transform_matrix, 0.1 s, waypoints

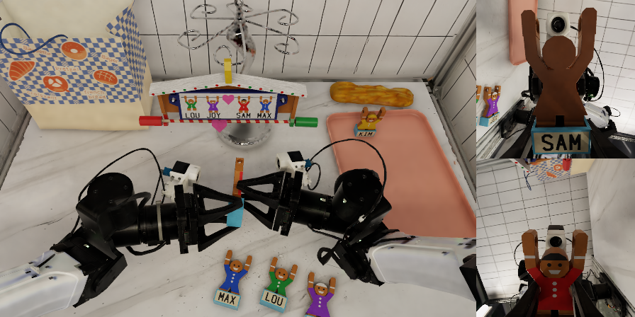R 283 -12 193, 26 97 1, -17 6 -98, 35. L 240 6 202, 17 -98 -10, 17 -7 98, 47. Camera 4 5 714, 56 -1 -83, -1 -100 1
right matrix: 0.951 -0.173 0.255 0.283 -0.249 0.060 0.967 -0.012 -0.182 -0.983 0.014 0.193; gripper: 0.035
left matrix: 0.970 0.173 0.172 0.240 0.186 -0.070 -0.980 0.006 -0.158 0.982 -0.100 0.202; gripper: 0.047

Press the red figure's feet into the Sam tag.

right matrix: 0.953 -0.169 0.252 0.283 -0.247 0.054 0.968 -0.012 -0.177 -0.984 0.010 0.193; gripper: 0.000
left matrix: 0.972 0.170 0.165 0.245 0.180 -0.075 -0.981 0.006 -0.154 0.983 -0.103 0.201; gripper: 0.003
